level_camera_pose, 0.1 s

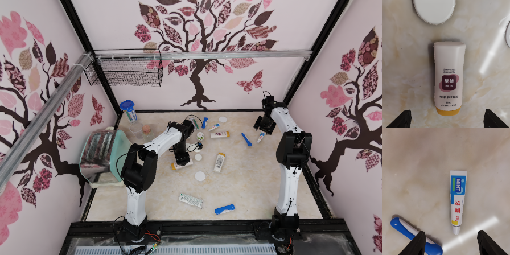R 412 804 636, 11 97 20, 83 2 -55, 54. L -63 811 459, 0 100 1, 29 1 -96, 74. Camera 881, -1 77 64, 100 1 0
R603701409511597520583502445054 L484703365500600501529501404074

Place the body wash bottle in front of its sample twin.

R604703408512598517582500443053 L484703364499600500529501404074
